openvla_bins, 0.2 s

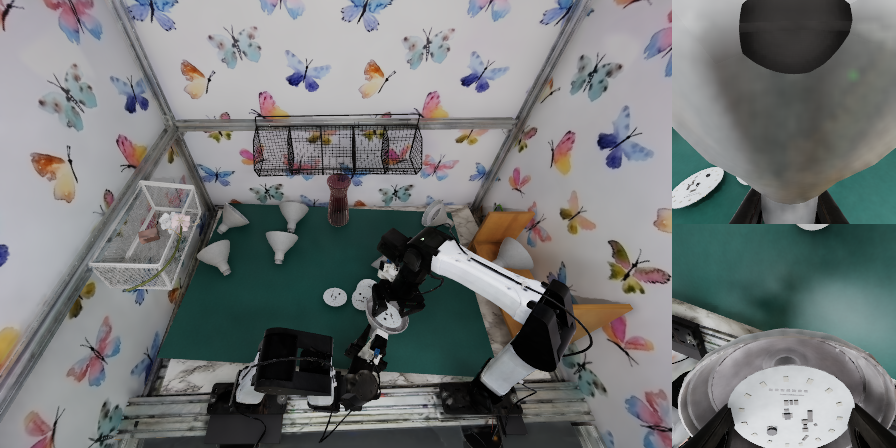R 138 234 740, -29 81 51, 93 13 33, 77. L 108 297 783, 40 -63 66, 89 45 -10, 34. Camera 885, 1 -66 -75

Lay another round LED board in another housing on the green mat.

127 128 129 129 128 127 185 128 128 128 128 128 128 0
